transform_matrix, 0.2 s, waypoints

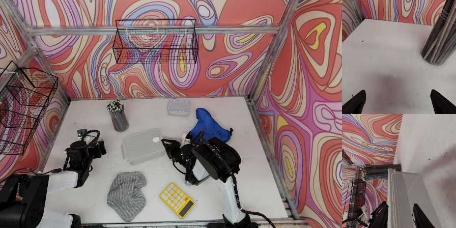R 382 -37 64, 73 66 -18, -8 -18 -98, 32. L 375 310 90, 88 12 -45, 15 -99 2, 87. Camera -120 -67 905, 63 0 -77, -2 -100 -1
right matrix: 0.679 -0.084 0.730 0.382 -0.730 -0.181 0.658 -0.037 0.077 -0.980 -0.184 0.064; gripper: 0.032
left matrix: 0.446 0.151 0.882 0.375 0.089 -0.988 0.124 0.310 0.891 0.023 -0.454 0.090; gripper: 0.087

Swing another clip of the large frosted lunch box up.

right matrix: 0.761 -0.051 0.646 0.392 -0.642 -0.199 0.740 -0.046 0.091 -0.979 -0.184 0.063; gripper: 0.028
left matrix: 0.552 0.018 0.834 0.365 0.318 -0.929 -0.190 0.244 0.771 0.370 -0.519 0.102; gripper: 0.081
